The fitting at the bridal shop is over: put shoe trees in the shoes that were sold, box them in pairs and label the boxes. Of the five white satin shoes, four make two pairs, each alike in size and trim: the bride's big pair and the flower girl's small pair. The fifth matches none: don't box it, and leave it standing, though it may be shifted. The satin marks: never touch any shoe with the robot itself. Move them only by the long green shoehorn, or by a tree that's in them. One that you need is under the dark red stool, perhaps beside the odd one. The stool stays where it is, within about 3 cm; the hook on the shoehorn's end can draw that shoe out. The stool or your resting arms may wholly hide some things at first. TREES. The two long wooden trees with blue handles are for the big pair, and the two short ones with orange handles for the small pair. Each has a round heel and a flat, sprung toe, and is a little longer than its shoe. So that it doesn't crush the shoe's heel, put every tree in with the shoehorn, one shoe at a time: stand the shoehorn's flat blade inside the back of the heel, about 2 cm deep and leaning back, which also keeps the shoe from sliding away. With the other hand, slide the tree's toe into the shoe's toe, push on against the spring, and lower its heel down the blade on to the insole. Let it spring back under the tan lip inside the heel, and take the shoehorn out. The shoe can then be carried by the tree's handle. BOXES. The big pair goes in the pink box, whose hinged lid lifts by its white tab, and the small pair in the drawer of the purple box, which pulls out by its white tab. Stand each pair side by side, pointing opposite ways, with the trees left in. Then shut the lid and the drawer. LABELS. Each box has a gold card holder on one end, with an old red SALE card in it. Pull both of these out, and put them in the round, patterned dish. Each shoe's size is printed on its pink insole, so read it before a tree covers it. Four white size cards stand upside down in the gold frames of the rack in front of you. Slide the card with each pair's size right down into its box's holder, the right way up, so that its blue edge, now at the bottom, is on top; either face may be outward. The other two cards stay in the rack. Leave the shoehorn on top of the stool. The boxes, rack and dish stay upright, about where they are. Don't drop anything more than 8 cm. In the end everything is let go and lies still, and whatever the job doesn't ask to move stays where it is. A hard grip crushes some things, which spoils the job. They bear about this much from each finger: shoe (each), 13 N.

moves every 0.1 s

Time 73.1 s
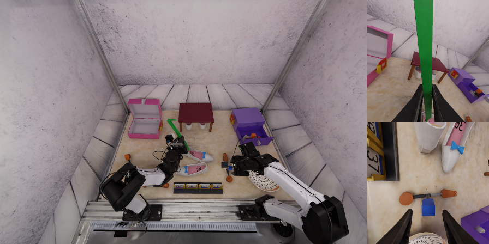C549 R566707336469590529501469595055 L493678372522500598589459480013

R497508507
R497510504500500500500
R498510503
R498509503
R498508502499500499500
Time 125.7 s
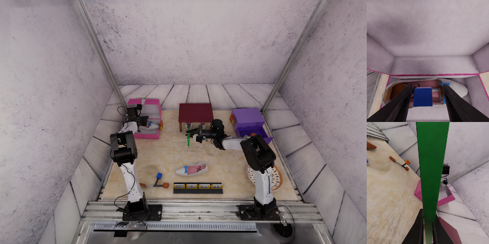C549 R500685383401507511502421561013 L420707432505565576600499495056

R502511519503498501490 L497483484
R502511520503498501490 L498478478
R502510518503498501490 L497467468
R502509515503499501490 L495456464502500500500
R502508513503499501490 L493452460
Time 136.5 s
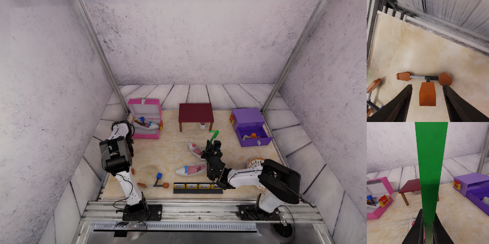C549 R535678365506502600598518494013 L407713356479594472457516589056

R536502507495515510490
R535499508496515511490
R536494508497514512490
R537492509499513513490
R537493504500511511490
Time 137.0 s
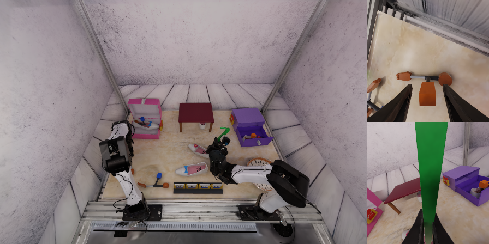C549 R547678369521509597592531477013 L407713356479594472457516589056

R533494500500509509490
R526495496500506506490
R523498493500504504490
R521501491500503502490
R519503490
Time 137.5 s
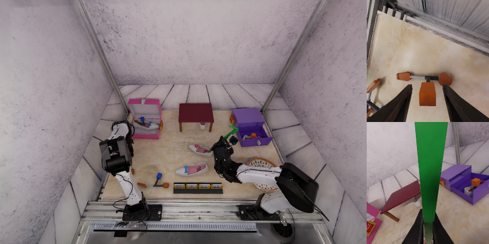C549 R554677369526510596587540472013 L407713356479594472457516589056

R517501491
R516500492500502500490
R515500493
R515501493
R515501492
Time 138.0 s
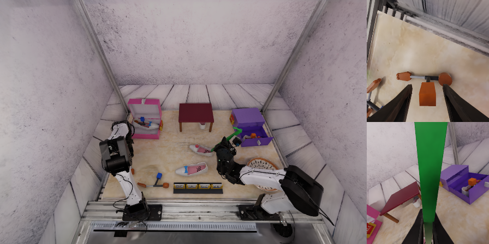C549 R557676368527510596586542471013 L407713356479594472457516589056

R513502493
R510502495
R508502496
R507502496
R507502496
R507502496
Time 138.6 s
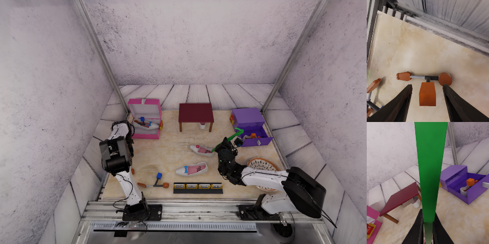C549 R559676367527510596586543471013 L407713356479594472457516589056

R507502496
R505502498
R502502499
R501502500
hold
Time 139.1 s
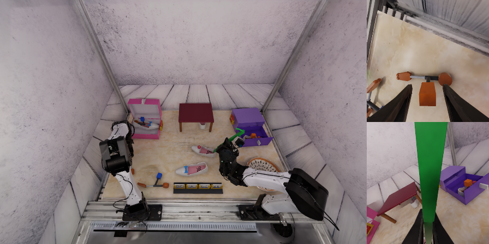C549 R560677366528510596586541471013 L407713356479594472457516589056

hold
hold
hold
hold
hold
L500500500500500500460
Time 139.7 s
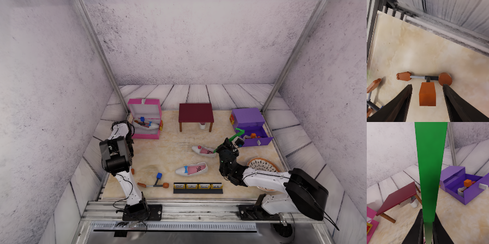C549 R560677366528510595587540470013 L407713356479594472457516589047

L500500500500500500460
L500500500500500500462
L500500500500500500477
L500500500500500500477
L500500500500500500477
L503479500500501499490
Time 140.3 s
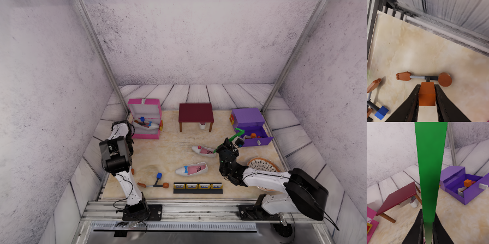C549 R560677366528510595587540470013 L407713356479594472457516589024

L505458500500502499490
L517455504504509496490
L530461506508516493490
L544472502508522490490
L549478501508524489490
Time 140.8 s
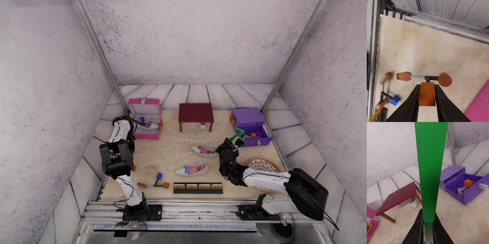C549 R560677366528510595587540470013 L415702357480596480471514595024

L548483503509524489490
L546485506510524488490
L546485510512524488490
L547484512514524488490
L548484513514524488490
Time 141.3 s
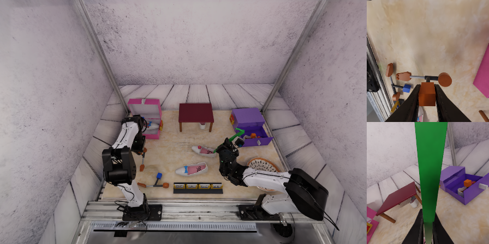C549 R560677366528510595587540470013 L433698357489599493502508600024

L548483513515525488490
L548483514515525488490
L548483513515525488490
L549482514515525487490
L550482514515525487490
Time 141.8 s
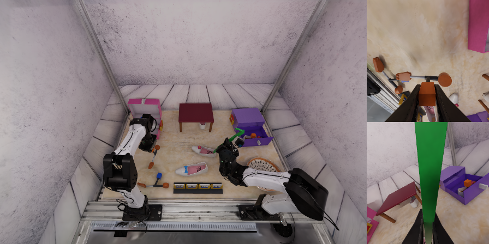C549 R560677366528510595587540470013 L450695360501600506533494594024

L550482514515525487490
L551481514516525487490
L551480514516525486490
L551479514516525486490
L552478514516525486490
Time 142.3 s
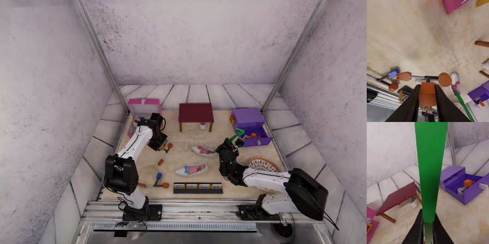C549 R560677366528510595587540470013 L467692361516598513558480579024

L553477514516526485490
L553475515517526485490
L554473517518526484490
L555472518518526484490
L557471519518526484490
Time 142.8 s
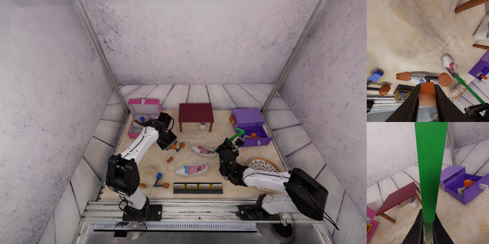C549 R560677366528510595587540470013 L483689362533593516575464556024

L557473519517527484490
L557475518517527484490
L557475517516527483490
L558474516517527483490
L559472516517528482490
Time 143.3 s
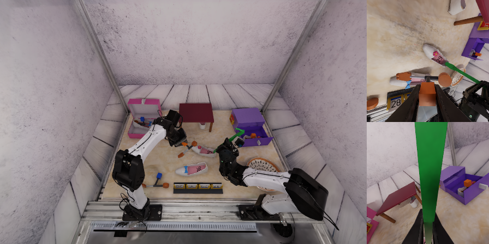C549 R560677366528510595587540470013 L500686365549586513582449527024

L559471515517528482490
L559470514517528482490
L559470513517528482490
L559470511516528482490
L557471510516527482490
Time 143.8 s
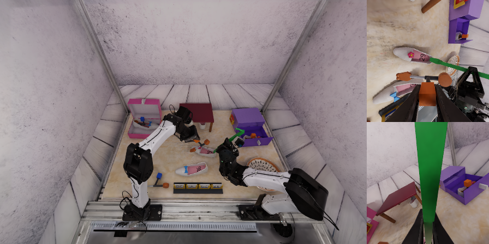C549 R560677366528510595587540470013 L516683368561579506579439499024

L543474508513521484490
L538479506512518486490
L535481506511516486490
L532482507510514487490
L527489505509511488490
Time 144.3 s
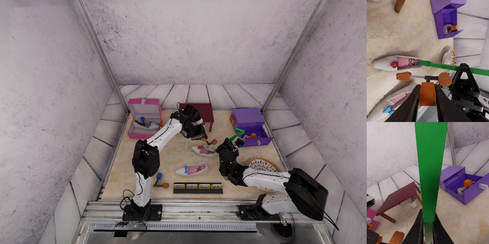C549 R560677366528510595587540470013 L528682370569573498571433479024

L522492504508508489490
L518493504508506490490
L517495504506505491490
L516494504506504491490
L516493505506504491490
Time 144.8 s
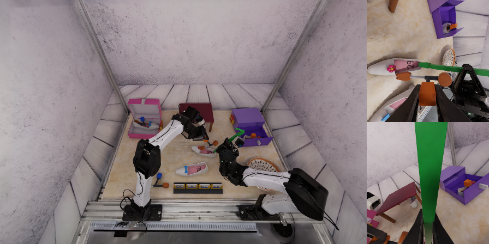C549 R560677366528510595587540470013 L530685370570572498569432475024

L515495503505504492490
L515495502505504492490
L514493502505504492490
L513491502504504492490
L513487503505503492490
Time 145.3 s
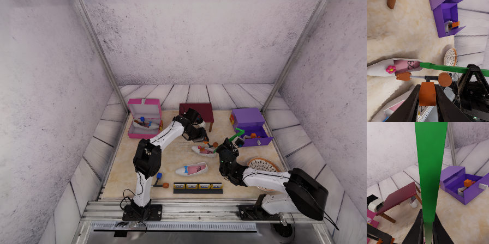C549 R560677366528510595587540470013 L530688370570572498569432475024

L513486504505503492490
L513486504505503492490
L512486504505503492490
L511487503504503493490
L508490502503502495490
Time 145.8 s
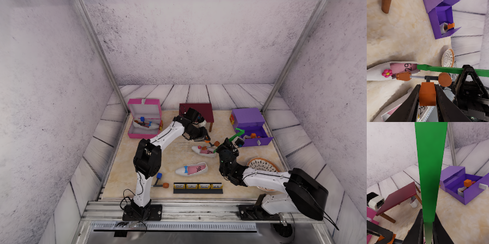C549 R560677366528510595587540470013 L532686370573569498566430472024

L505492502502501496490
L503494502
L501496501
L499498501
L499498500
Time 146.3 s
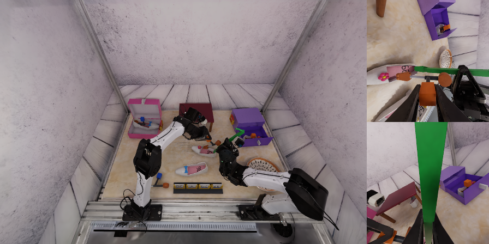C549 R560677366528510595587540470013 L534685371575566498563428470024

hold
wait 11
R497504497500505501490 L502502502501498500490
R494509494499510501490 L506504504502496499490
R496507494499509500490 L506513505503496498490
R499501494500506500490 L506521505504497498490
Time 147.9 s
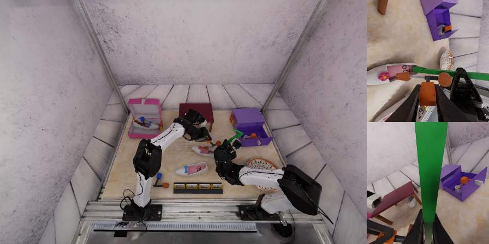C549 R560680366534511593584540464013 L534688370575566500564428473024

R503497496501504501490 L501527505503498499490
R502497497 L496529505502499500490
R500497498 L497518506
R499497498 L499509506503500500490
R499497498 L495508509506500506490
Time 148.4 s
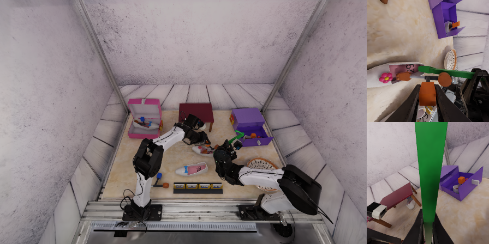C549 R561680365537511592583541462013 L533696369574567499565428474024

R499497498 L488514510509500514490
R498497498 L483517512511499521490
R498496499 L482518513512498525490
R499496500 L486520511512498526490
R501497500 L490524507511499526490
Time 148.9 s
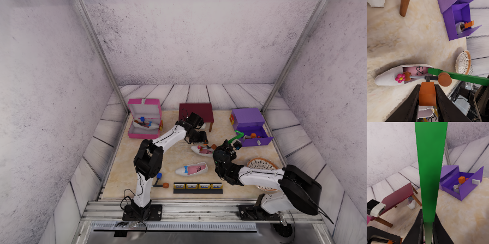C549 R560679365536511593583542463013 L530696372560580509577446468024

L496525505509500523490
L499525505508501520490
L499523506505501515490
L494524506503501512490
L491523507501500509490
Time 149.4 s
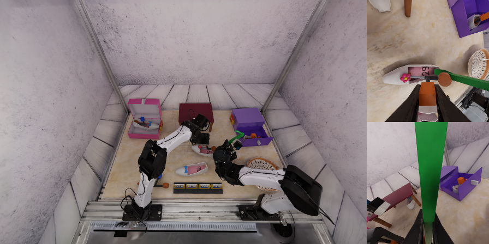C549 R560679365537511592583541462013 L531699371547587515584460463024

L491520507501500507490
L492521507501500507490
L491522506501500507490
L491522506501500507490
L490524506500500507490
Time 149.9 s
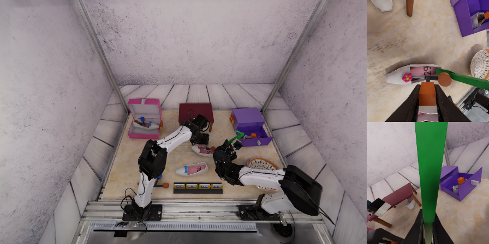C549 R560679365537511592583541462013 L530700372546588515585462463024

L489524507500500507490
L489523507500500507490
L490523507500499507490
L490522507500499506490
L490522507499499506490
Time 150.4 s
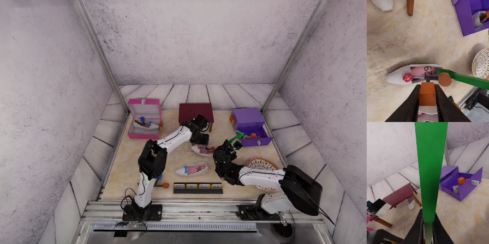C549 R560679365537511592583541462013 L529700372545588515585463462024

L491522506499499506490
L492520507500499506490
L492518506500499505490
L492512506500499504490
R501502499 L493510505500499504490
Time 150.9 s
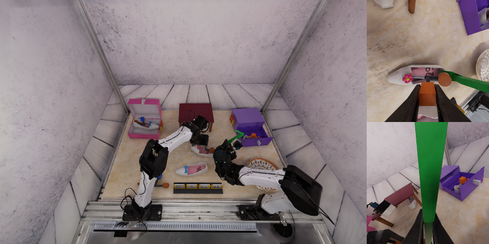C549 R560679365536511593583542463013 L529703372543589515585465462024

R501502499 L493510503500499504490
R502502499 L495508502499499503490
R502502499 L498505499
R502502499 L499504498
R502502499 L499503498
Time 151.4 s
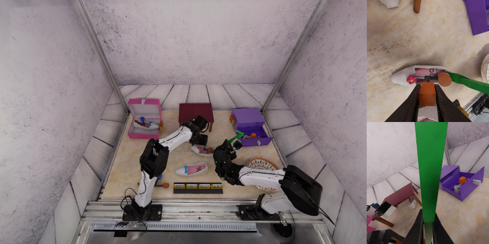C549 R560679365536511593583542463013 L527705374541590516587467463024

R502502499 L500502498
R502502499 L500502498
R501501499 L500501497
R501501500 L501501497
R501501500 L501501497
L501501497
L501503497501499504490
L500506496503498509490
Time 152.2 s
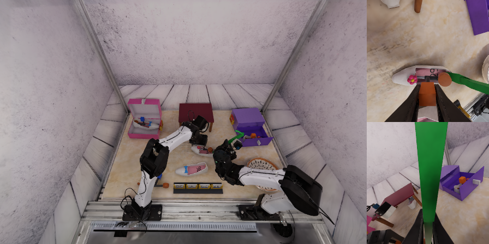C549 R560679365536511593583543463013 L527705374540590516587468463024

L502508496504499511490
L502507496504499511490
L500506497503499509490
L498507497502499508490
L497508498502499507490
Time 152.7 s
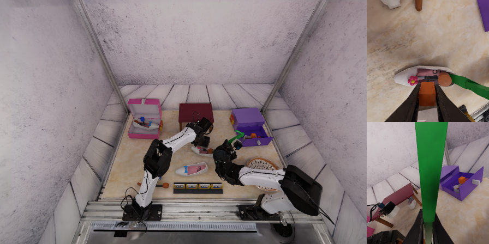C549 R560679365536511593583542463013 L528707374530593520590479461024

L499506497502499506490
L497506498502499505490
L493506501502499504490
L494506500501499505490
L493508499501499506490
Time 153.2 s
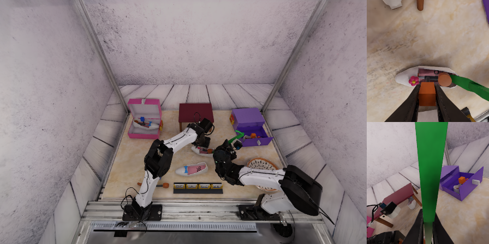C549 R560679365536511593583542463013 L528708374527594522591483461024

L491512496502499511490
L491515494502499515490
L499513492503499515490
L504511492504499514490
L508505493504498510490
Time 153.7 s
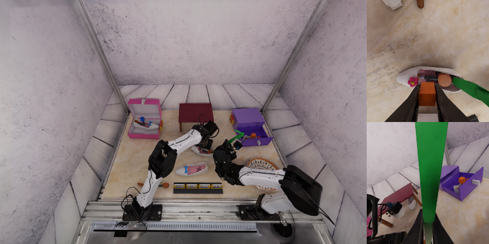C549 R560679365536511593583542463013 L530710373516595527591496459024

L510500496503497505490
L509497498502497502490
L507496500502497500490
L503497501502497501490
L501498501502497501490
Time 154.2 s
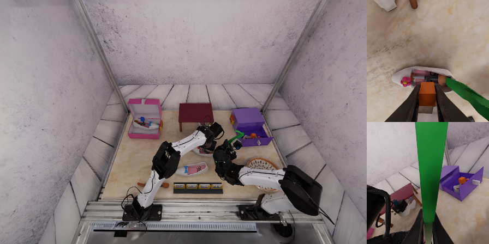C549 R560679365536511593583542463013 L533710371514595528591499459024

L499501500501498502490
L497504499500498502490
L497505499500498502490
L497506499500498503490
L497507498500498503490
L499503500501498502490
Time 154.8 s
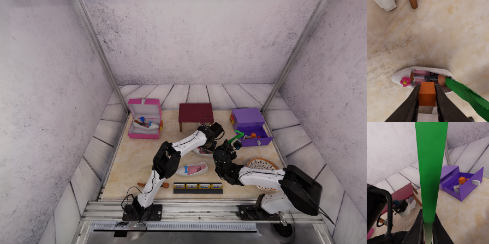C549 R560679365536511593583542463013 L533710371513595528591499459024

L501499501502498500490
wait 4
L500499500501499500490
L500499500500500500490
hold
hold
L500499500500500500533
L501498500500500500533
L501498500500500500528
L503494501
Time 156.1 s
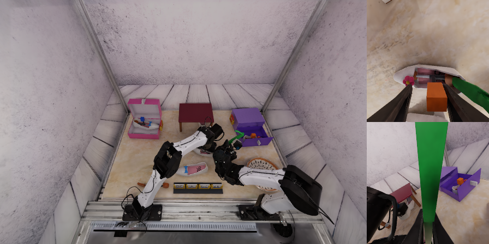C549 R561679364538510592583540461013 L532713370509596526591502460056

R498500501 L505488502502500496500
R498500501 L506488502502500496500
R502490498499498499490 L506488502502500496500
R505480496497498497490 L506488502502500496500
R512467493498497499490 L504486501502501496500
R516458491500497501490 L502484499
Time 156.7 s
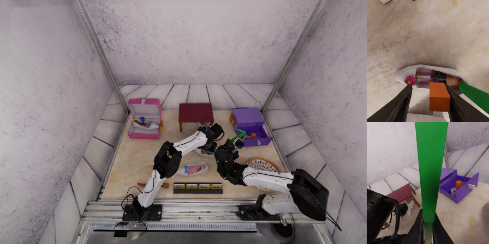C549 R563674363537511592585537462013 L533712370511596526591501460056

R519457491502497503490 L499482498501500498500
R503463490503490504490 L496475494501500499500
R485468488505483506490 L493470490500500501500
R472476488505479507490 L492461486
R467483487505478507490 L491453484
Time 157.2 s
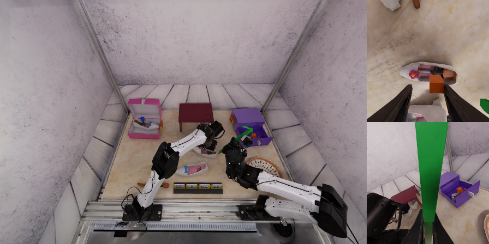C549 R564663358526510596589537472013 L532704370512596527592500460056

R467489487505479506490 L490449482
R465489486506478507490 L477464478495500502494
R464485485507477509490 L465481473490500503494
R468482486507479511490 L462497472488501504500
R470480487507480512490 L458508472486501505500
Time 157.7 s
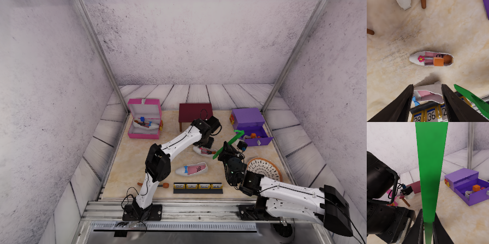C549 R552664352503509600593536494013 L524692363511597522592498462051

R470480486506481513490 L458512475485502505500
R469481485506480512490 L456514474484503505500
R476482488506484512490 L469509478488504503500
R480484489506486512490 L468507478488504503500
R482484489505487512490 L466507477488504503500
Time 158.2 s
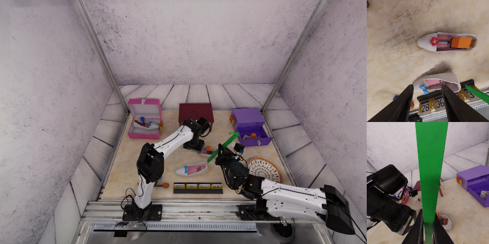C549 R544664348486507599592538510013 L510696358507599509593497463051

R480484487505487513490 L458510475486503504500
R484483490505489513490 L466507479489503503500
R489489492505492513490 L467507478488503503500
R493495495505494513490 L466508476488504503500
R493501495505494513490 L458511473485503505500
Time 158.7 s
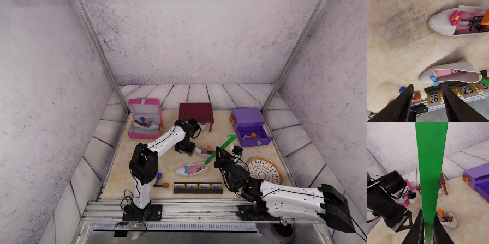C549 R542666346480505598590540516013 L497699353503600497593496464051

R493497496505495513490 L465508476487503504500
R493498497504495512490 L465507476487503504500
R493500497503495510490 L463507474487504503500
R494507497502495508490 L456509471485503504500
R495503497502496508490 L466506475487503503500
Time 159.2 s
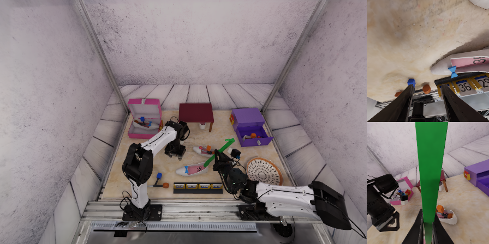C549 R541673346478506597590540518013 L482703349498599486594497466051

R495499497502497508490 L467506475487503503500
R496495498503497508490 L466508474486503503500
R496495498502497508490 L458510471484502503500
R497493497502497508490 L456510471484500504500
R496491497502497508490 L461509471485500504500
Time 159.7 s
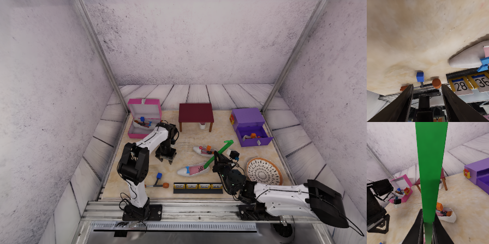C549 R541676346478506597590539518013 L468707344496596474595496469051

R496490498502497508490 L468507472486500503500
R496490498502497508490 L474505474488501503500
R496490498502497508490 L479503477490501502500
R496490498502497508490 L485504479492502502500
R496490498502497508490 L490506480493502501500
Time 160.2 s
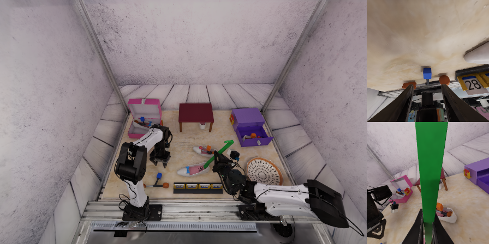C549 R541675346477506597590540519013 L461710340495594466596496472051

R497491498502498507490 L493507482494502501500
R498493498502498506490 L494508485495502500500
R499495499501499504490 L495508487496502500500
R499497499 L495507485496502500500
L495506484495502501500
